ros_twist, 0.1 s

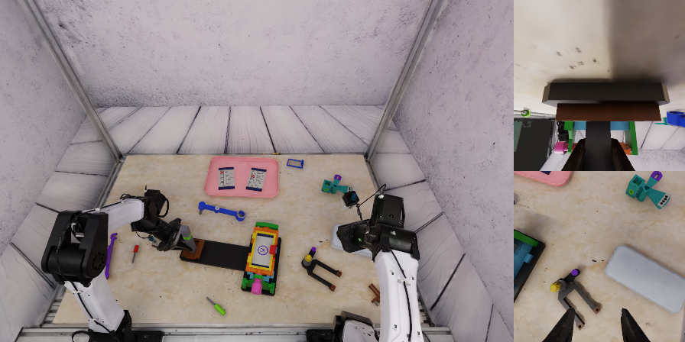R 246 -326 194, 55 14 -82, 25 -97 1, 39. L 278 160 52, -13 -69 -71, 98 -18 -1, 20. Camera -133 -67 892, 66 0 -75, 0 -100 0

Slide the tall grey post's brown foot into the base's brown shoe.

right_twist: {linear: {x: 0.000, y: 0.000, z: 0.000}, angular: {x: 0.00, y: 0.00, z: 0.00}}
right_gripper: {position: 0.040}
left_twist: {linear: {x: 0.058, y: -0.004, z: 0.030}, angular: {x: -0.08, y: -0.31, z: -0.02}}
left_gripper: {position: 0.000}
